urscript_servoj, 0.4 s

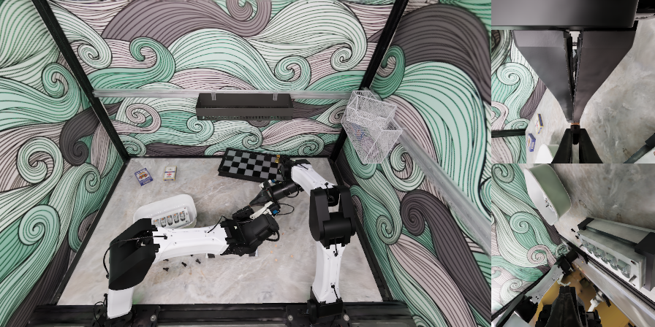R joints 9 118 91 -74 -64 19, 334 -99 165, -21 88 -43, -40 -48 -78, 0. L joints -67 114 82 -20 -56 14, 309 -79 161, 90 -1 -44, -38 -49 -78, 7. Camera -123 -65 854, 69 -1 -72, 0 -100 1
servoj([0.1497, 2.0527, 1.5897, -1.2941, -1.1215, 0.3265]) # right
rq_move(255) # right
servoj([-1.1649, 1.9960, 1.4395, -0.3500, -0.9770, 0.2493]) # left
rq_move(235) # left

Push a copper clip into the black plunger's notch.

servoj([0.1371, 2.0666, 1.6186, -1.3371, -1.1136, 0.3016]) # right
rq_move(207) # right
servoj([-1.1675, 1.9944, 1.4354, -0.3471, -0.9729, 0.2488]) # left
rq_move(255) # left
